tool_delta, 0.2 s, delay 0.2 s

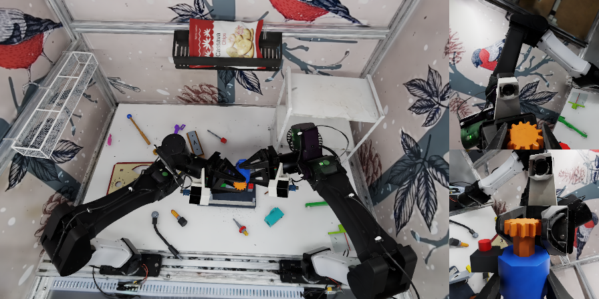R 55 595 307, -98 11 -17, -17 -87 45, 42. L 38 574 263, 90 -3 -43, -16 90 -41, 32. Camera 932, 0 84 54, 100 0 0

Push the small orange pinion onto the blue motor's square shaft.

R498499500501500501458 L498500500500499500519
